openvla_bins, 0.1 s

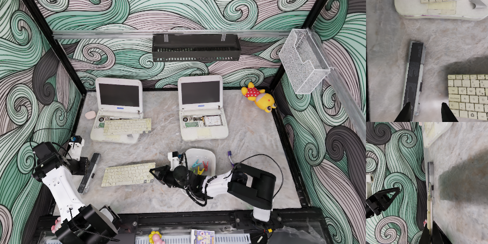R -132 214 901, -88 -16 44, 28 57 77, 2. L -412 172 865, 1 8 100, 100 4 -2, 33. Camera 987, 1 -53 -84

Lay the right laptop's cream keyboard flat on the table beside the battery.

125 134 133 128 128 128 0 128 128 128 128 128 128 94
